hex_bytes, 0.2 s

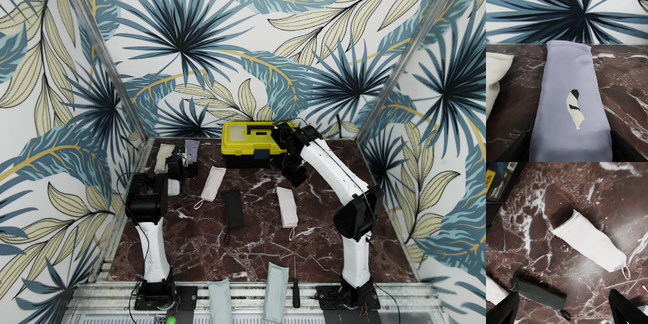R 168 696 478, -1 99 13, 67 10 -74, 87. L -258 857 666, 2 49 87, 100 -3 0, 78. Camera 881, 1 78 62, 100 -1 0

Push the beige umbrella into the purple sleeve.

8008008008008008001218FA8106737F77F97EE2D2
